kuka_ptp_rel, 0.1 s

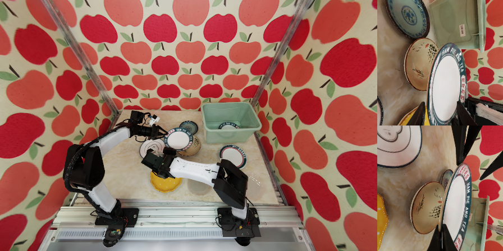R joints 66 110 83 -37 53 -23, 297 40 147, 84 -9 -54, 51 -21 83, 5. L joints -10 105 77 -29 55 -24, 394 88 163, 15 -86 -48, -15 -50 85, 40. Camera -53 -54 793, 63 0 -77, 0 -100 0

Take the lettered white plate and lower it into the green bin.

R: PTP_REL {A1 0.04, A2 0.05, A3 0.03, A4 -0.04, A5 0.02, A6 0.12}
R: GRIP(0.0)
L: PTP_REL {A1 -0.03, A2 -0.02, A3 0.06, A4 -0.04, A5 -0.06, A6 -0.07}
L: GRIP(40.3)
